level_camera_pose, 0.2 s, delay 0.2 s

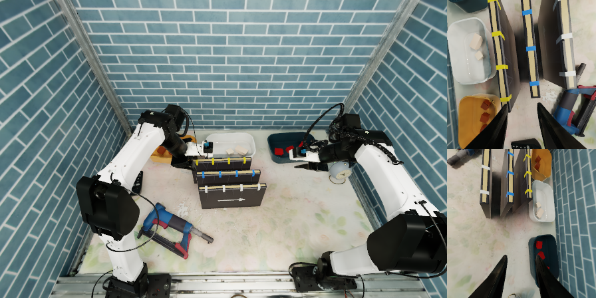R 267 563 420, -57 75 34, -3 -43 90, 45. L -106 596 429, 40 91 8, -4 10 -99, 45. Camera 800, 0 77 64, 100 -1 0
R567641355443575534497457590045 L474649357540591508496510401045

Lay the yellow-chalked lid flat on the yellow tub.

R567641355443575534497457590044 L487650368555583505506502400044
